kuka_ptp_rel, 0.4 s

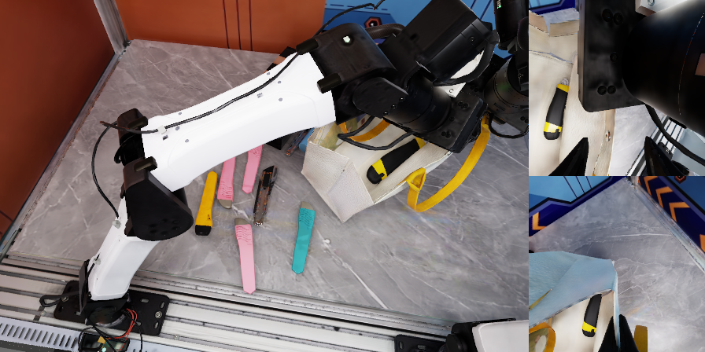R joints 14 82 91 -68 22 43, 341 -288 282, 57 -25 -78, -54 -84 -12, 4. L joints -63 124 140 -54 0 -27, 257 -208 309, 36 -70 -62, -68 -65 34, 52. Camera -120 3 687, 55 9 -83, 16 -99 0

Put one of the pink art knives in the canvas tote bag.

R: PTP_REL {A1 0.53, A2 -0.01, A3 -0.12, A4 0.15, A5 0.34, A6 0.14}
R: GRIP(0.0)
L: PTP_REL {A1 -3.97, A2 -4.89, A3 -0.37, A4 -6.28, A5 0.38, A6 -6.73}
L: GRIP(53.0)
